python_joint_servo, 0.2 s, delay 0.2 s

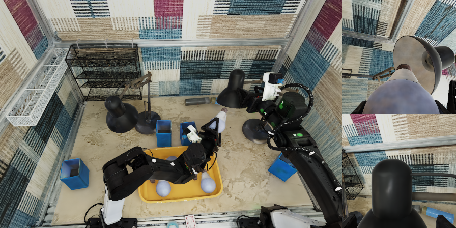R joints 10 63 64 -3 -11 10, 380 -214 395, 94 34 -6, 32 -93 -19, 79. L joints -63 107 58 63 -32 -97, 315 -112 262, 85 -49 19, -3 31 95, 64. Camera -163 71 886, 65 0 -76, 1 -100 0
right.servo_j([0.166, 1.094, 1.112, -0.047, -0.200, 0.181])
right.gripper.move(0.079)
left.servo_j([-1.099, 1.870, 1.005, 1.108, -0.560, -1.699])
left.gripper.move(0.064)

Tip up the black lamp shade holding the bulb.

right.servo_j([0.184, 1.130, 1.151, -0.026, -0.189, 0.148])
right.gripper.move(0.080)
left.gripper.move(0.058)
